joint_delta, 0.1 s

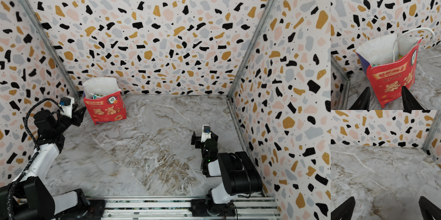R joints 4 89 11 63 6 -1, 357 -297 98, 97 -4 -26, -3 -100 4, 93. L joints 19 71 45 14 34 15, 398 342 275, 95 -27 -16, -30 -94 -14, 44. Camera -126 -71 888, 64 -1 -77, -1 -100 1

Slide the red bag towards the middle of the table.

L505563642379600552495
